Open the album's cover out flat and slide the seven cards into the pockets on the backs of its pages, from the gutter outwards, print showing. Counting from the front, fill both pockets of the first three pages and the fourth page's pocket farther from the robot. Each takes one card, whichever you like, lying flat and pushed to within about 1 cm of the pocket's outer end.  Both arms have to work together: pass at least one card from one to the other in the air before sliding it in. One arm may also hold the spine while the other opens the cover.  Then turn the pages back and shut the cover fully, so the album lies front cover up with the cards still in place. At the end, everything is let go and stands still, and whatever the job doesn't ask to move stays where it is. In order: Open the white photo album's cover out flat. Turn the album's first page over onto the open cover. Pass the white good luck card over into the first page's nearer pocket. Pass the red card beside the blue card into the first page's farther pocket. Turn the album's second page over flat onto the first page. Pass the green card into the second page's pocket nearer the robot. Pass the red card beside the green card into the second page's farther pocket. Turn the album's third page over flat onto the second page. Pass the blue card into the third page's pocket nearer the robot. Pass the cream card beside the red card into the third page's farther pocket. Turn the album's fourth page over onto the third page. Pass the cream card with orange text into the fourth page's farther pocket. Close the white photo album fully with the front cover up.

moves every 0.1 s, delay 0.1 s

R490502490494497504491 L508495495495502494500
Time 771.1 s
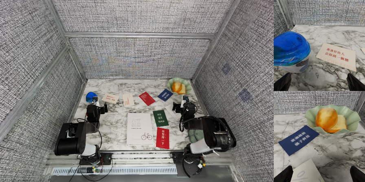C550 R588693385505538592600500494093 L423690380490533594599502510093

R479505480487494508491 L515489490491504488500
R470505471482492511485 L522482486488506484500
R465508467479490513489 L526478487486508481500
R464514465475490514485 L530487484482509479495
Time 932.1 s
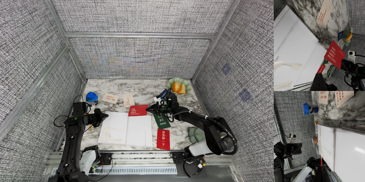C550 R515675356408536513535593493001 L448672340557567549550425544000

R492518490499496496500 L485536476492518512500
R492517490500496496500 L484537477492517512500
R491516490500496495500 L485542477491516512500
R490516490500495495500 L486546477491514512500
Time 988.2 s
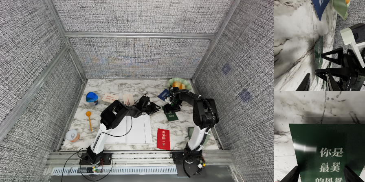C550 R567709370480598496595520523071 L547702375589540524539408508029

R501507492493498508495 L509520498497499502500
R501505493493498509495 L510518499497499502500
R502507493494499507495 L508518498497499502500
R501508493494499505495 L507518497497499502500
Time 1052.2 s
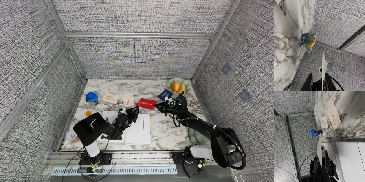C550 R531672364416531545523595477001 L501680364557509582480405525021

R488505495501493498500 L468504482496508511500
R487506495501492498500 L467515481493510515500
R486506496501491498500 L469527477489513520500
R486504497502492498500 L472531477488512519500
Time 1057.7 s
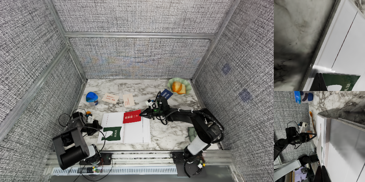C550 R504687352408538501538592499001 L433709336549581531573442536000

R498512500 L504507488494500499500
R498507500 L504507487494500499500
R498506499 L504507487494500499500
R496506500 L504507487494500499500
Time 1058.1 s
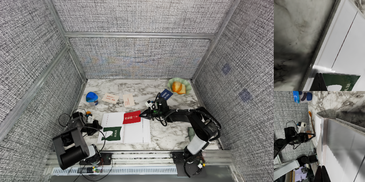C550 R504690352407537501537593500001 L433709336549581531573442536000

R495506501 L504507488494500499500
R493506501 L504507487494500499500
R491506502499502498500 L504507487494500499500
R493506502499502497500 L504507487494500499500
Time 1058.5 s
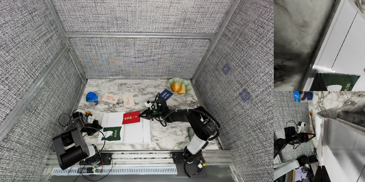C550 R502690352407536500536593500001 L433709336549581531573442536000

R492504503499502497500 L504507487494500499500
R491504504499503497500 L504507487494500499500
R492504504499503497500 L504507487494500499500
R493503505500503497500 L504507487494500499500
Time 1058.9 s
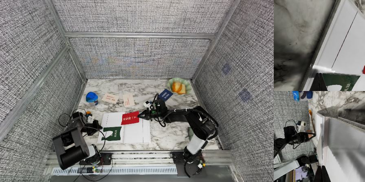C550 R500691351407536500536593500001 L433709336549581531573442536000

R493503506500503497500 L504507487494500499500
R494503506500503498500 L504507487494500499500
R496503505500503498500 L504507487494500499500
R497502505500503498500 L504507487494500499500
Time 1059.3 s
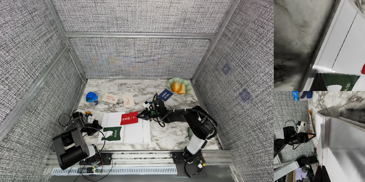C550 R499691351407536500536593500001 L433709336549581531573442536000

R498502505500503497500 L504507487494500499500
R498502505500503497500 L504507488494500499500
R498502505500503498500 L504507488494500499500
R499502504500502498500 L504507487494500499500
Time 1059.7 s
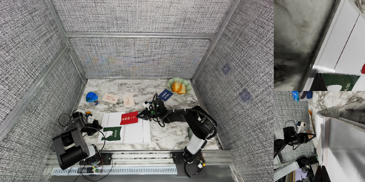C550 R499691351407537500537593500001 L433709336549581531573442536000

R500502503 L504507487494500499500
R500502503 L504507487494500499500
R500503501 L504507487494500499500
R501503500 L504507488494500499500
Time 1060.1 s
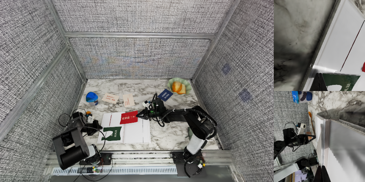C550 R498691352407538502538593499001 L433709336549581531573442536000

R501503499 L504507487494500499500
R501503499 L504507487494500499500
R501503499 L504507487494500499500
R501503499 L504507488494500499500
R501503499 L504507487494500499500
R501503499 L504507487494500499500
R501503499 L504507488494500499500
R499498499499500499518 L504507488494500499500
R498494498499500499518 L504507488494500499500
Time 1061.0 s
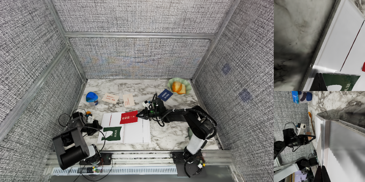C550 R499691352408538502538592499003 L433709336549581531573442537000

R495492498499500492531 L504507488494500499500
R491486498501498487519 L504507488494500499500
R491487500503498483511 L504507488494500499500
R496492500503498480500 L504507488494500499500
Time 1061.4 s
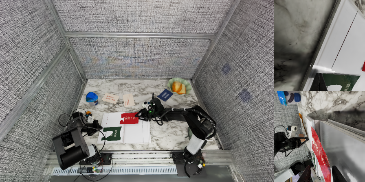C550 R497694353415553502553585495035 L433709336549581531573442537000

R501499498502498478500 L504507488494500499500
R503502497501499476500 L504507488494500499500
R503505497500499476500 L504507488494500499500
R504511496499499475500 L504507488494500499500
